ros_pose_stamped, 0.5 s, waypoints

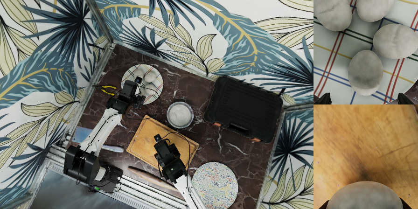R 239 45 63, 9 12 -99, 81 -58 0, 68. L 447 317 72, 43 0 -90, 0 -100 0, 79. Camera 331 141 909, 14 6 -99, 42 -91 0
right_pose: {position: {x: 0.2389, y: 0.0451, z: 0.0625}, orientation: {x: -0.887, y: -0.455, z: -0.067, w: 0.036}}
right_gripper: {position: 0.0675}
left_pose: {position: {x: 0.4472, y: 0.3169, z: 0.0724}, orientation: {x: 0.976, y: -0.002, z: 0.219, w: 0.001}}
left_gripper: {position: 0.0788}

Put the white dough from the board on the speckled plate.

right_pose: {position: {x: 0.1792, y: -0.1551, z: 0.0939}, orientation: {x: -0.908, y: -0.411, z: -0.074, w: 0.034}}
right_gripper: {position: 0.0566}
left_pose: {position: {x: 0.4473, y: 0.3169, z: 0.0727}, orientation: {x: 0.976, y: -0.002, z: 0.220, w: 0.001}}
left_gripper: {position: 0.0795}
